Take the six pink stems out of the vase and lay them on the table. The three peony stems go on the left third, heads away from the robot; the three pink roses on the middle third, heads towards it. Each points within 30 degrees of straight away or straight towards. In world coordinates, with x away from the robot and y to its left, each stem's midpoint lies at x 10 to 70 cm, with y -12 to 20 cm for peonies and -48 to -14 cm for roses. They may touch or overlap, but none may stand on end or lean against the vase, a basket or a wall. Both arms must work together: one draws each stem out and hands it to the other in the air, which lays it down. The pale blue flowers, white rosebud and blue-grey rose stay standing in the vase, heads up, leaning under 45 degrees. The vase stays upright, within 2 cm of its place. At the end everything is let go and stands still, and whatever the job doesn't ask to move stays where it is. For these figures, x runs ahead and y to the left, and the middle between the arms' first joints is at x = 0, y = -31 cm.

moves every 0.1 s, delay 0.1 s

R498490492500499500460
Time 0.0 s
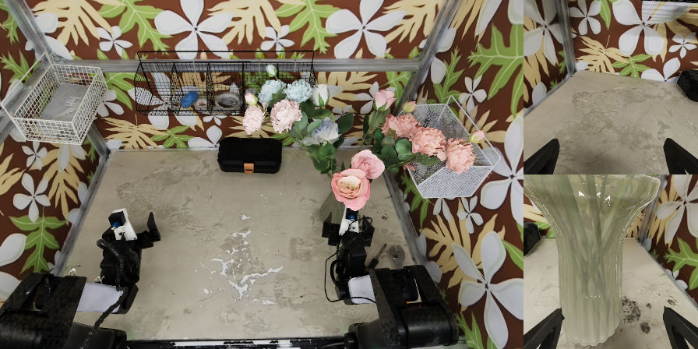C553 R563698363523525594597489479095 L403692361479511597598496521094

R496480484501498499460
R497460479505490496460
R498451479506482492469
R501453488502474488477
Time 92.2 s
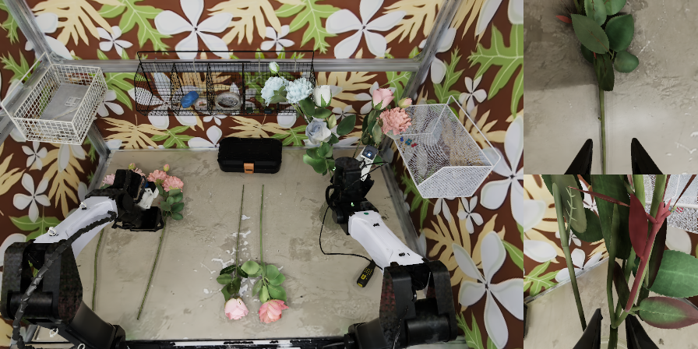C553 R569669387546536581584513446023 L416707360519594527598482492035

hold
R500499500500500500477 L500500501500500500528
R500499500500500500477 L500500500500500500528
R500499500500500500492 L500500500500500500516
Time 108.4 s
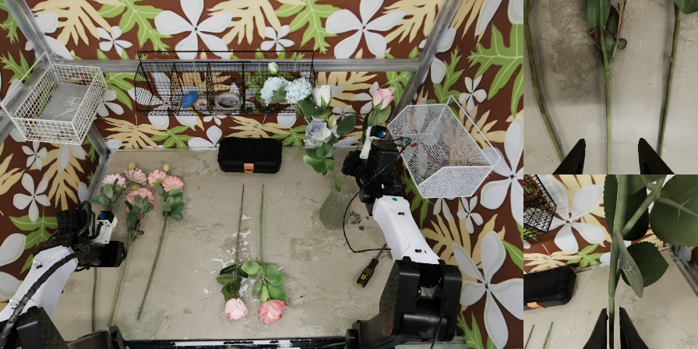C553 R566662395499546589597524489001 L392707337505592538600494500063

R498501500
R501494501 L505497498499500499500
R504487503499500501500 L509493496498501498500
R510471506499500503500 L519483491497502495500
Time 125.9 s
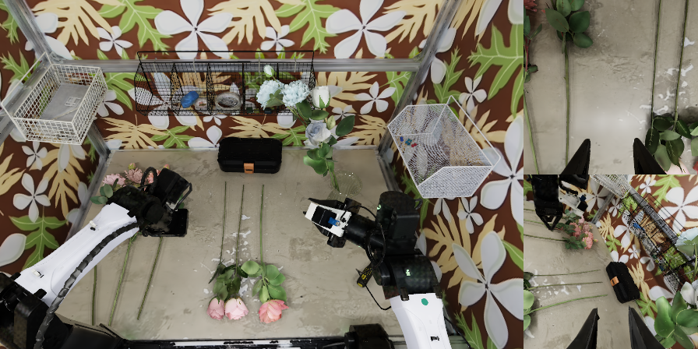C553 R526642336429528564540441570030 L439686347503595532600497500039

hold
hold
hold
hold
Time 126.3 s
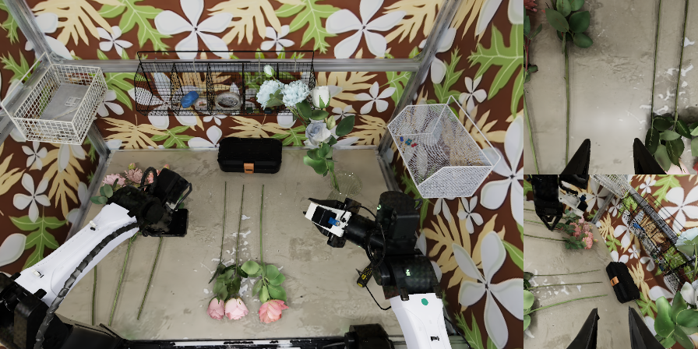C553 R526642336429528564540441570030 L439686347503595532600497500039

hold
hold
hold
hold
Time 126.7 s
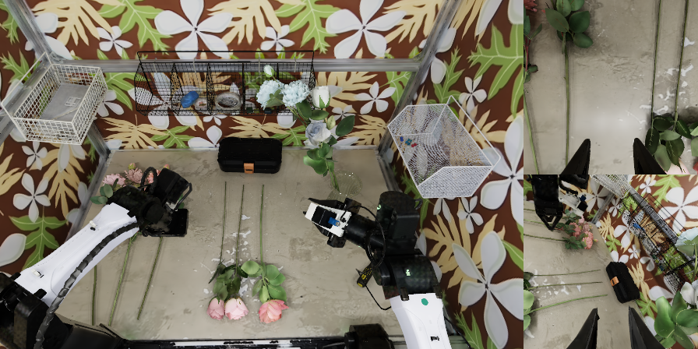C553 R526642336429528564540441570030 L439686347503595532600497500039

done
